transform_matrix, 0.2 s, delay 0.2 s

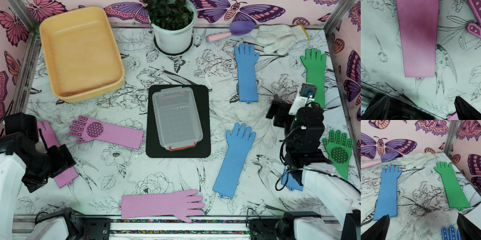R 365 -334 134, 90 -21 -38, -22 -98 4, 91. L 158 353 84, 1 0 -100, 60 -80 1, 88. Camera 5 5 864, 38 0 -93, 0 -100 1
right matrix: 0.382 -0.215 0.899 0.365 -0.048 -0.976 -0.213 -0.334 0.923 0.039 -0.383 0.134; gripper: 0.091
left matrix: 0.802 0.597 0.013 0.158 0.597 -0.802 -0.001 0.353 0.010 0.009 -1.000 0.084; gripper: 0.088

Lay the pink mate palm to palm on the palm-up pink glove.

left matrix: 0.802 0.597 0.005 0.155 0.597 -0.802 -0.002 0.353 0.002 0.005 -1.000 0.083; gripper: 0.086
